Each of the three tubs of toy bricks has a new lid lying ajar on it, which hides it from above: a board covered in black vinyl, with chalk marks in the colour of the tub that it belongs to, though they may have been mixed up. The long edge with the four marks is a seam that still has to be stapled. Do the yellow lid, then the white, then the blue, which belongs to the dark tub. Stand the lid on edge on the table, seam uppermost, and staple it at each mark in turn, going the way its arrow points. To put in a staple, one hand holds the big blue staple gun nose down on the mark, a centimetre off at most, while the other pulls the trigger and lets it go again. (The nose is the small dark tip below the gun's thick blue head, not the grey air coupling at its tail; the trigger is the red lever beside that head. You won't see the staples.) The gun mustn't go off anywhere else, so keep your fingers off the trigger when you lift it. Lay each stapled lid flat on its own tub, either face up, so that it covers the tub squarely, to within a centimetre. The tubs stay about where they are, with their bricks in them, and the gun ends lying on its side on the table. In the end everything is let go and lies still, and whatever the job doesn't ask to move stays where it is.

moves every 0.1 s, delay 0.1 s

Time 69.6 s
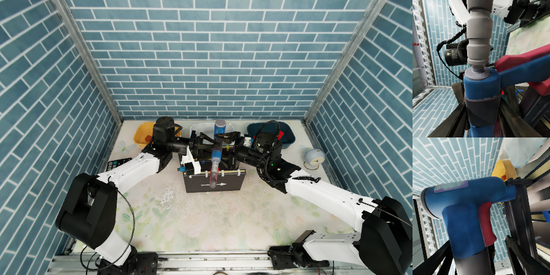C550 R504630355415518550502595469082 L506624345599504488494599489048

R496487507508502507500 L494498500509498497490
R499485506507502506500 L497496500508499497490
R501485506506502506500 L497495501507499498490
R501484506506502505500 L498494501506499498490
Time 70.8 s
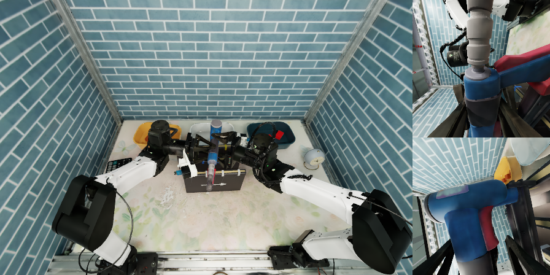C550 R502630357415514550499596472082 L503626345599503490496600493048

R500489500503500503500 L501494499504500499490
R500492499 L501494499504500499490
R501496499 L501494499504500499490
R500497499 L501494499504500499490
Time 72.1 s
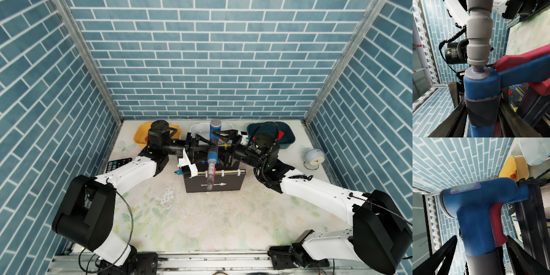C550 R502627357415509551496597475082 L503626346600503492496600494048

L500495499503500499490
L500495499503500499490
R500499501 L499494499
R499497501 L498492498501500500490
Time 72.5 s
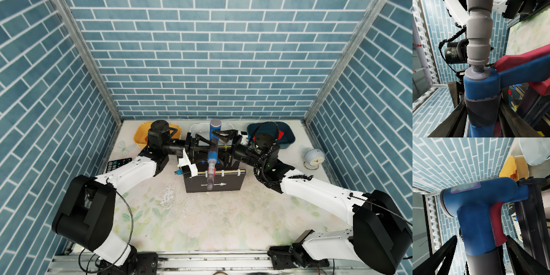C550 R502627357415509551496597475082 L503626346600503492496600494048

R494495502500499499500 L493491499501499500490
R489493504501498499500 L490491501501498500490
R486494505501497500500 L487494504501497500490
R483501506501496500500 L485499506502496500490
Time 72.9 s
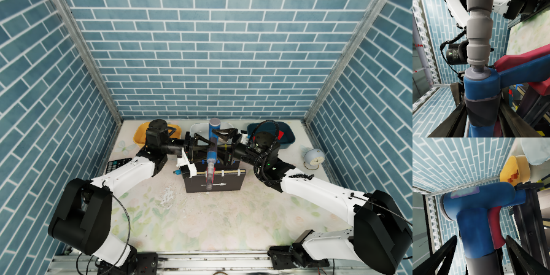C550 R501624358415508551495597476082 L502623345600503493497600494048

R486510504499497498500 L489504504
R489510502500497499500 L494508502
R492503501 L497509499
R494501501 L498508498
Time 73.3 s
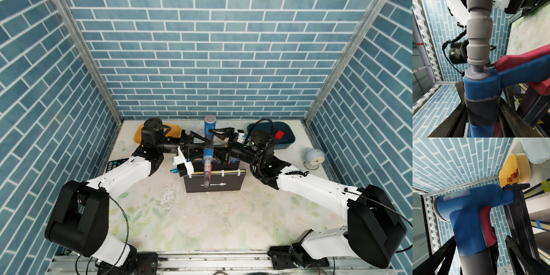C550 R499626359414510550497597475082 L499623347600503496497600496048

R494502501 L498507499
R494502501 L498506499
R494503501 L498506499
R494503501 L498506499
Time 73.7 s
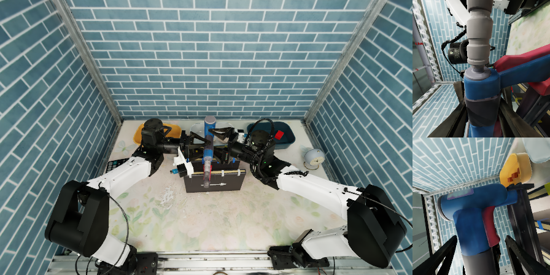C550 R499626359414510550496597475082 L499623347600503496497600495048

R495502500 L498505499
R496499499 L498502500
R498496499
R499496500
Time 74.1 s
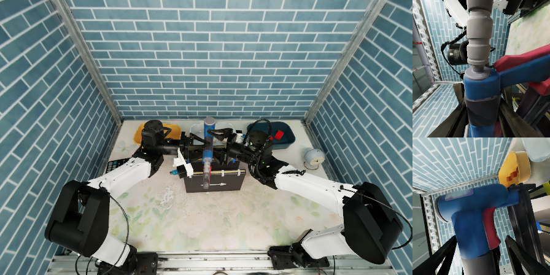C550 R498627359413510549497597475082 L499624347600503497497600495048

R500498501
hold
hold
hold
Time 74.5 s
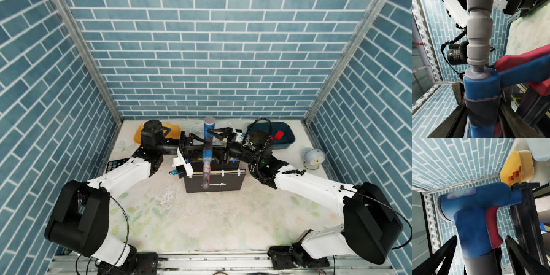C550 R497626359413509548497597476082 L498624347600503496497600496048

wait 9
R500499500 L501499501
R500498500 L501497502
R501499498499501499500 L502499499
R503501495 L503501497
R504504494 L503502496
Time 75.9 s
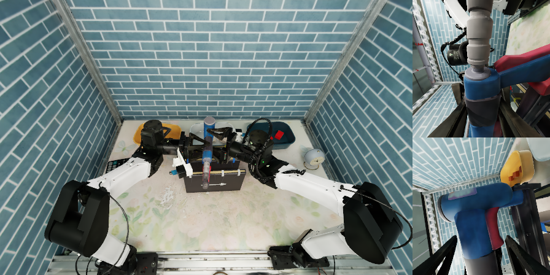C550 R497626359413509548497597476082 L498624346600503496497600496048

R504505492 L504504495499501500490
R504504492 L503503496
R504504492 L503501497
R503502493 L503500497
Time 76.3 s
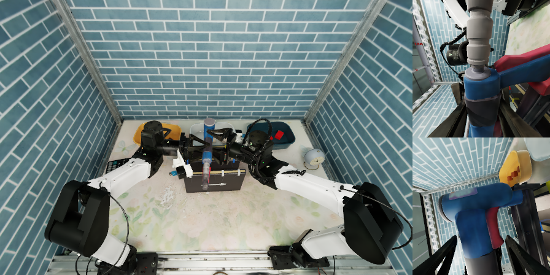C550 R497627359413510548497597475082 L498625346600503496497600496048

R503501493 L503500497
R504501493 L503500497
R503501495 L503500497
R502501498 L503500498
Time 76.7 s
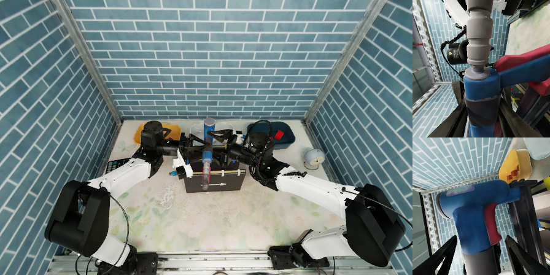C550 R498627357413509548497597476082 L499625346600503496497600496048

R501503500 L502500499
R500504501
R500503501
hold
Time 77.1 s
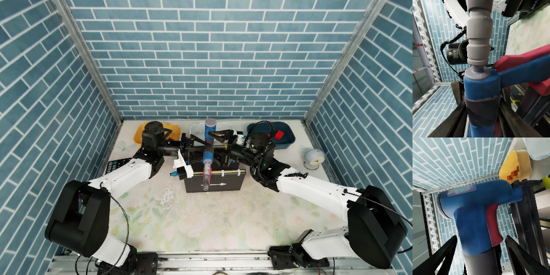C550 R498627357413510549497597476082 L499625345600503495497600496048

R500502500
R500504501500501500500 L500503500
R500506501 L501506500
R500509501 L502509500
R500510502501501501500 L502510500500501501490
R499505502 L502508501
